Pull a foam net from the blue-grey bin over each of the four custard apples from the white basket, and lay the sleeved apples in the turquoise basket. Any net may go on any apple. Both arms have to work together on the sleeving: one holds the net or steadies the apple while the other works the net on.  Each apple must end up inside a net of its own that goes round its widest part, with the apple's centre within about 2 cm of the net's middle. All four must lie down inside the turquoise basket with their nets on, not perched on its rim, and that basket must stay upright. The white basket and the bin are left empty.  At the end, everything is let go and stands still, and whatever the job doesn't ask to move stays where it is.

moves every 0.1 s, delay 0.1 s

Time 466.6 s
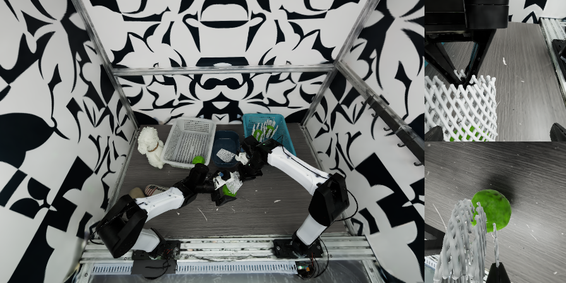C551 R534693349468595494590532528002 L525691339591539512515496401090

R503502503501502498499 L505484504504501496500
R502501502 L503490502503501497500
L492492499
L483492496
L476504495
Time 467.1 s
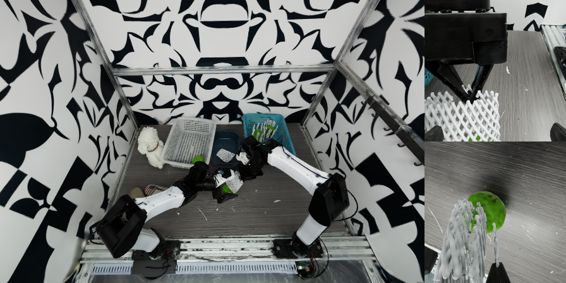C551 R535693350470595495591531527002 L525686340593535514515500401090

L472519494
R505500499499501502499 L477542492497502502500
R511500497498502504499 L484552493497503503500
R512501496498502504499 L492542495498503501500
R515501494497502506499 L497539497
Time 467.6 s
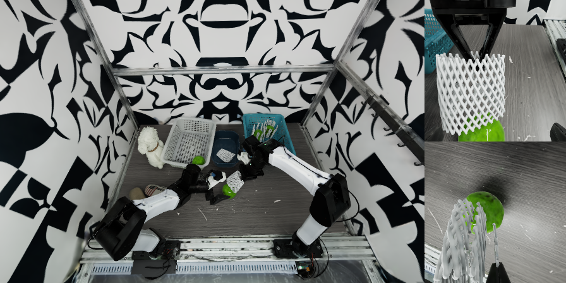C551 R538693350469595495592532524002 L518697340592537514516498401090

R515501493497501508499 L499536499502502499500
R517502492496502509499 L502540500
R517501493496501510499 L503539500
R509500494497500508499 L502525499502502498500
R506500494497499508499 L503518498502502498500
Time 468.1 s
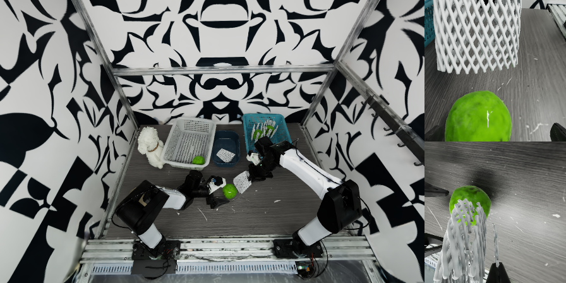C551 R546693349461592495591539516002 L519712342592537513515498401090

R505500493498498507499 L502516497502501498500
R506501493497499507499 L502520495
R506501494498499506499 L500521495
R503501494498498505499 L499517495
R503501493498498505499 L498512494
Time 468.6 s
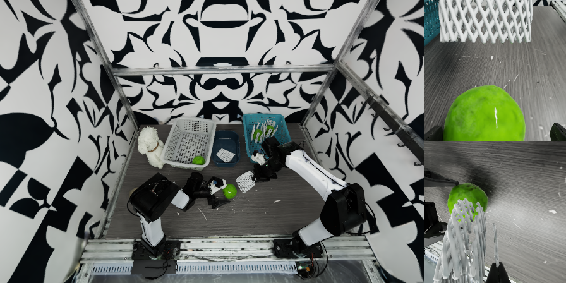C551 R549693348457590495589543514002 L520716344593535514515501401090

R504501494498498506499 L498509493
R506501493497499506499 L497508492497501501500
R506501493497499506499 L497509491496501502500
R505501492497499506499 L497510491496501502500
R502501492497498505499 L497511491496501502500
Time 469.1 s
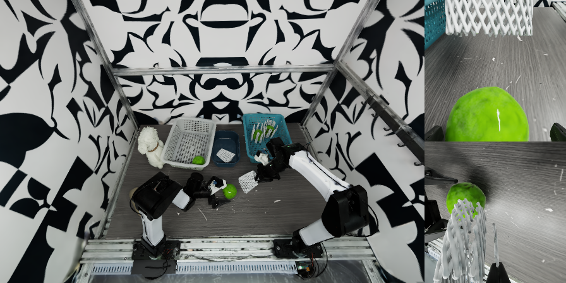C551 R552693348453588495587547512002 L521716344593533515515502401090

R500501492497498504499 L497511491496501502500
R498501493498498503499 L497508493496501502500
R498501493498498503499 L499503496
R498501493498498503499 L500501498
R498501493497498503499 L500501498
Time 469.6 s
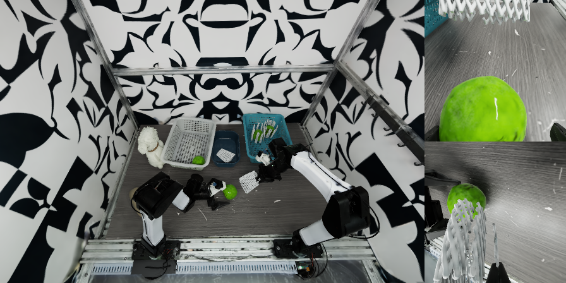C551 R552693347452588495587548512002 L520718343593535514515500401090

R499501495498498502499 L500500498
R499501497
R500501498
hold
L500498500
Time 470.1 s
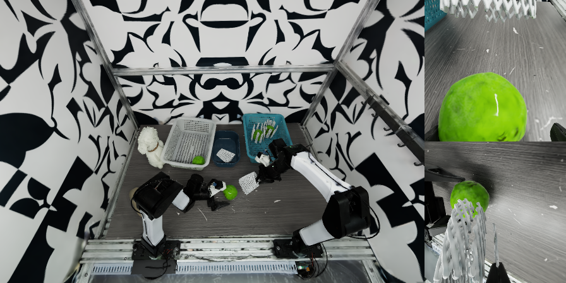C551 R552693346450586493585550513002 L520719342592536513514498401090

L500498501
L500498501
L500498501
R495501502503494499499 L501502505
R489502503507488497499 L502506509
R484503505510483496499 L504509512
R481503508513480495499 L506511514
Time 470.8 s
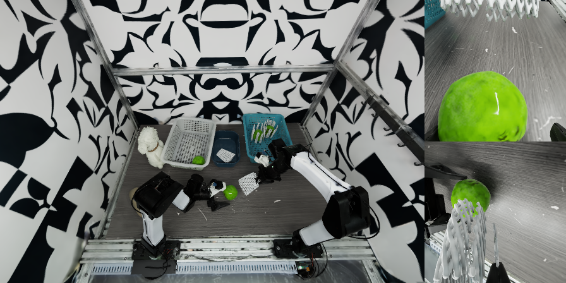C551 R550694345451587491584549521002 L520721342592537511513497401091

R482503512515479494499 L510508513
R482502515516479494499 L512504511503499499500
R483501516516481494499 L509501509503499498500
R485501516515483495499 L506500508503498499500
R487501514513485496499 L503500508503498499500
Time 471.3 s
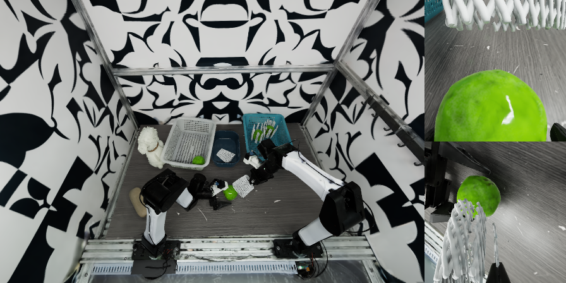C551 R543695346458590492577540549002 L523723344593536510512497401091

R491500513510490497499 L503501508503498500500
R491500513509490497499 L502501508502498500500
R490500513510490497499 L502501508502498500500
R487500512510489497499 L502501508502498500500
R487500511510489497499 L501501506
